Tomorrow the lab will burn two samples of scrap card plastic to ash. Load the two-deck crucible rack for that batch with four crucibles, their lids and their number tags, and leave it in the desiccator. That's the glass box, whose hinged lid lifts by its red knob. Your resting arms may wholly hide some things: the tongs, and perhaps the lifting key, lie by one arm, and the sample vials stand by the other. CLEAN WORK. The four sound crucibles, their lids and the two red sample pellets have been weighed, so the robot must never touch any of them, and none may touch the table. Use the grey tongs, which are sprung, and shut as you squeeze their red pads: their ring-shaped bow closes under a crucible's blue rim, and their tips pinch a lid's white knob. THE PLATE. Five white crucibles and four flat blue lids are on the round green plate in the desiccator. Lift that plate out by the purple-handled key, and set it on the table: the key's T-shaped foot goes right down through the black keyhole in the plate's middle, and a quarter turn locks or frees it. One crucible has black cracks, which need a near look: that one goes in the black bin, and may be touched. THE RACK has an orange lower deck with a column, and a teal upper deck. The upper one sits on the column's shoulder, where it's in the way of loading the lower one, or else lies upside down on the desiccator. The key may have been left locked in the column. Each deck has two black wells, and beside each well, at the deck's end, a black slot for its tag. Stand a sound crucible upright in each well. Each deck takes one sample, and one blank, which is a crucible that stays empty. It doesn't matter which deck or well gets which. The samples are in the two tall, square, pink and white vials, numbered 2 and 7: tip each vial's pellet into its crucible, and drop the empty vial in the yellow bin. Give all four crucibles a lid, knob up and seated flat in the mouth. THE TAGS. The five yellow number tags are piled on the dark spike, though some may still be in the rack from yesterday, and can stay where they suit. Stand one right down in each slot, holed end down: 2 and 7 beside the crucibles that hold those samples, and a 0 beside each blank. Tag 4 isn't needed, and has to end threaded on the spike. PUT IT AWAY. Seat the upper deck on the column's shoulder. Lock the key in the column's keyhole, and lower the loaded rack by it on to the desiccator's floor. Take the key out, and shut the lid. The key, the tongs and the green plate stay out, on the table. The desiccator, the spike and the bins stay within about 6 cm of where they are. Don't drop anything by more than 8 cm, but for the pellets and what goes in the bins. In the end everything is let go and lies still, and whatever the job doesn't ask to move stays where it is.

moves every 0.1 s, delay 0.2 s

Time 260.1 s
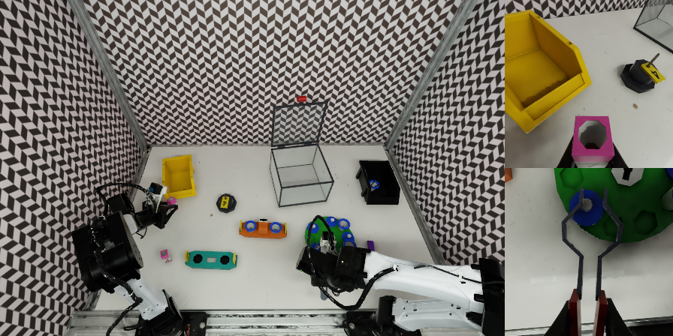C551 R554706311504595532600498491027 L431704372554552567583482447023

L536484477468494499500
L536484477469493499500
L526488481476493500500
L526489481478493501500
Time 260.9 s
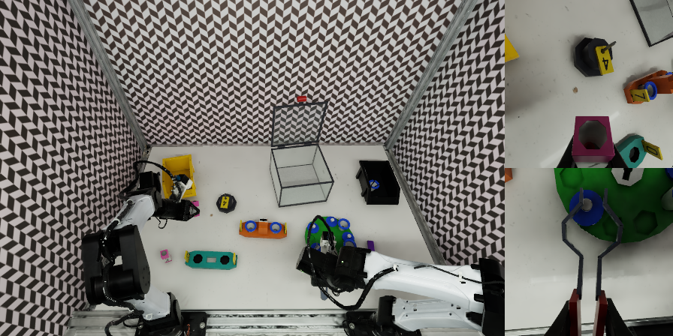C551 R554706311504595532600498491027 L453698362555577532583456466023

L536487484483493502500
L524488489488494502500
L525490490489493502500
L528492489488493502500
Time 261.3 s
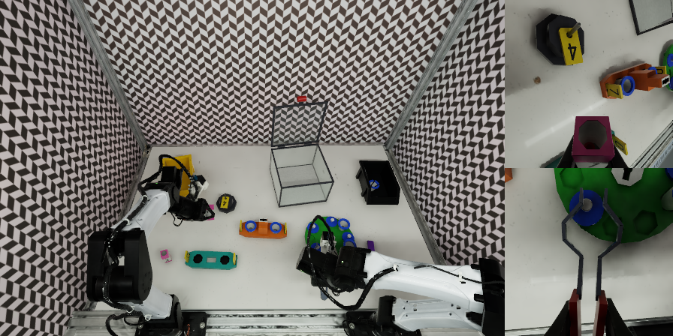C551 R554706311504595532600498491027 L467696357554582518583451474023

L535493488487494502500
L529493491490495502500
L527498492490494502500
L529503491489494502500
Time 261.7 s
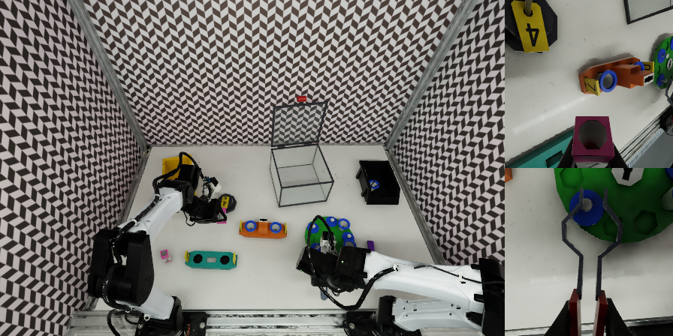C551 R554706311504595532600498491027 L478695352554583509583448481023

L535504490488494502500
L529502494491495502500
L528505496492494502500
L527509498494494502500
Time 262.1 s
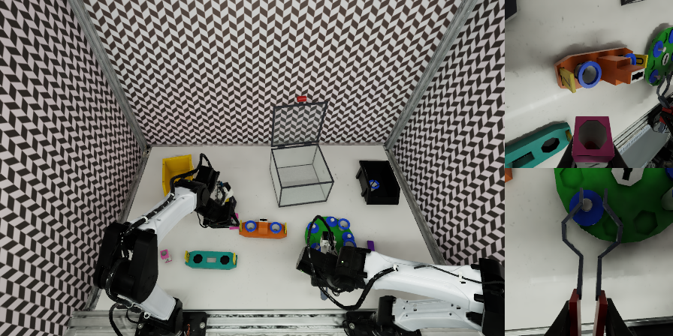C551 R554706311504595532600498491027 L488696347554584499584447488023

L527511499494495502500
L526511499495496501500
L517507502497495501500
L510507505499496501500
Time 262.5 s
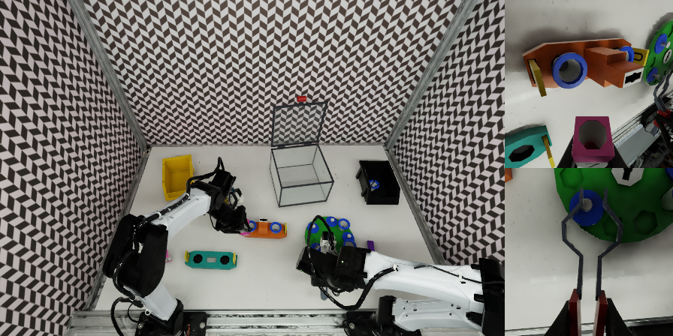C551 R554706311504595532600498491027 L496700344553585492584447495023

L506508505501497501500
L504511504
L503512502
L502513500
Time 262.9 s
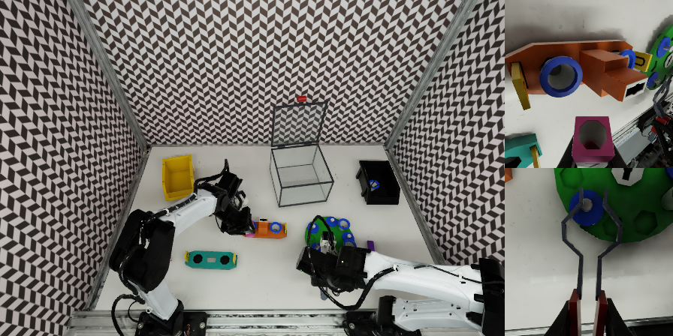C551 R554706311504595532600498491027 L500703344553584492584446498023

L502513500500499501500
L502512500
L502512500499499502500
L501508500
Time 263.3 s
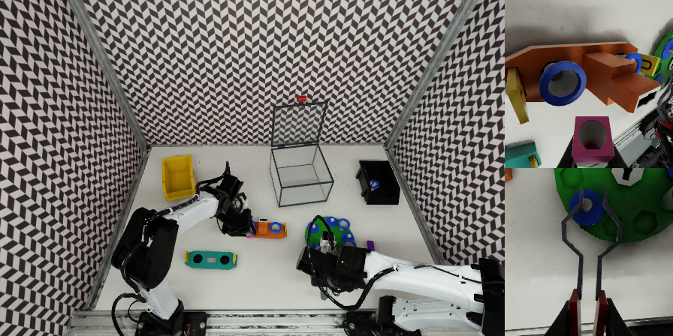C551 R554706311504595532600498491027 L500706344553584492584446498023

L501506500
L501503500
L501502500
L500503499
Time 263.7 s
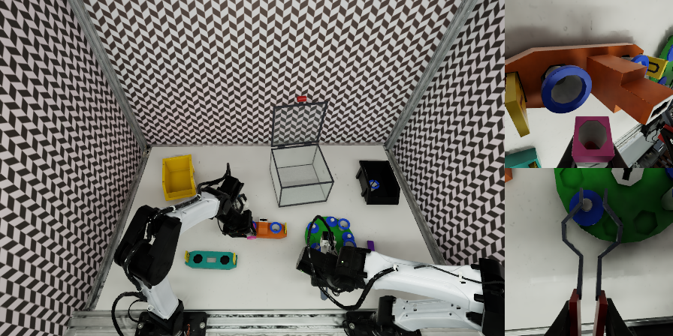C551 R554706311504595532600498491027 L500708344553584491585447499023

L500503499
L500502499
L499502500
L499502500
L499502500
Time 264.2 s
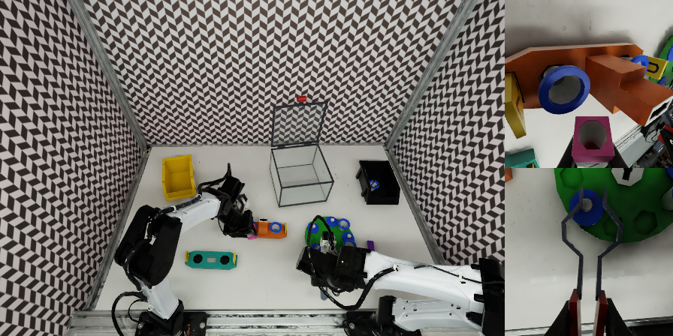C551 R554706311504595532600498491027 L501708344553584491585447499023

hold
hold
hold
hold
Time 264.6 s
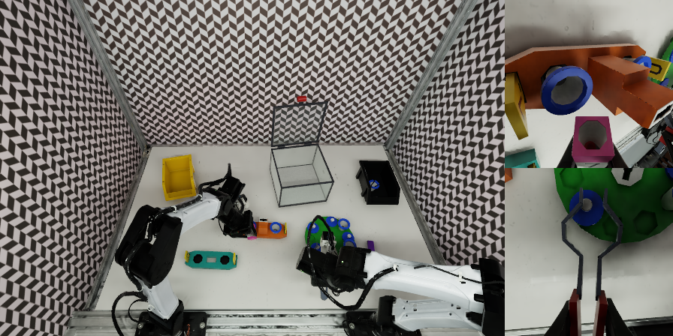C551 R554706311504595532600498491027 L501709344552585492585448500023

L500499499493500498500
L501498499485499498500
L501495499478499496500
L501491501476499495500
L500489497482500495500
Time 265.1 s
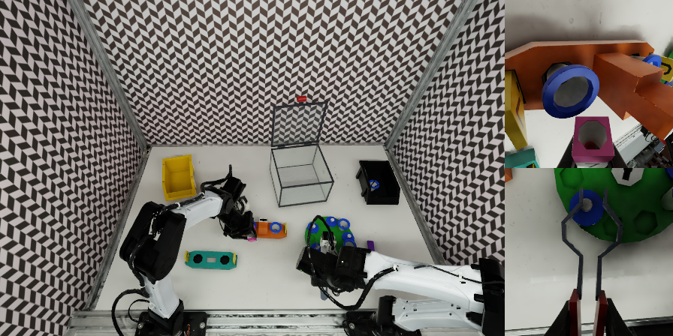C551 R554706311504595532600498491027 L501710344551585485586449504023

L500489493488501496500
L500489491493502496500
L501489495496501496500
L502490499498501496500
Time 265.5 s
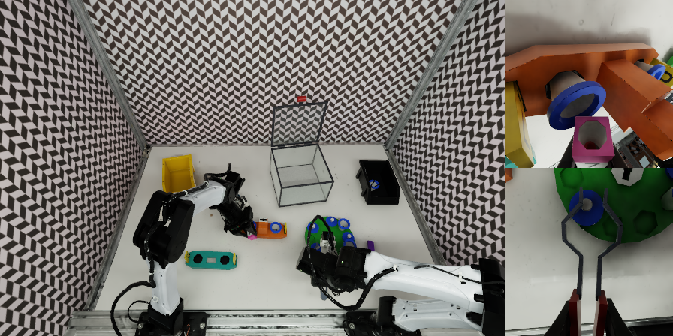C551 R554706311504595532600498491027 L501710345553581473585449513023

L502491500499501497500
L501492501
L500495501
L500498500
